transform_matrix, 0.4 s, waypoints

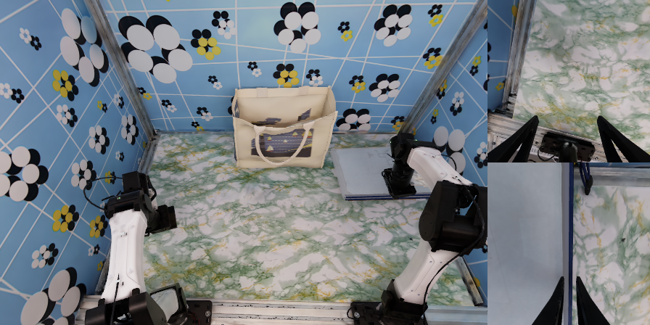R 357 -410 94, 1 -24 -97, -100 -1 -1, 16. L 214 368 153, 24 7 -97, 28 -96 1, 83. Camera -120 77 893, 61 4 -79, 1 -100 -4
right matrix: 0.012 -1.000 0.013 0.357 -0.970 -0.015 -0.242 -0.410 0.242 -0.010 -0.970 0.094; gripper: 0.016
left matrix: 0.927 0.284 0.243 0.214 0.277 -0.959 0.067 0.368 0.252 0.005 -0.968 0.153; gripper: 0.083

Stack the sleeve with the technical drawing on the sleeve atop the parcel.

right matrix: 0.103 -0.994 0.037 0.340 -0.950 -0.109 -0.292 -0.410 0.294 -0.005 -0.956 0.139; gripper: 0.015
left matrix: 0.926 0.287 0.246 0.214 0.278 -0.958 0.069 0.369 0.256 0.004 -0.967 0.153
